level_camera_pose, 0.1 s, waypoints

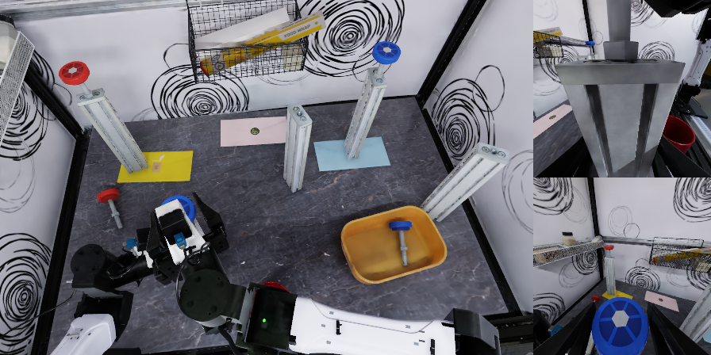R -153 483 219, -47 0 88, 88 -1 47, 66. L -146 634 217, 93 -2 37, 37 0 -93, 61. Camera 865, -1 87 50, 100 1 0
R462621305453500588588499547066 L463659304593498537537500407061

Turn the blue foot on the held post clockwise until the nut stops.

R462620304453500588588499547092 L464656304593497536536506407090
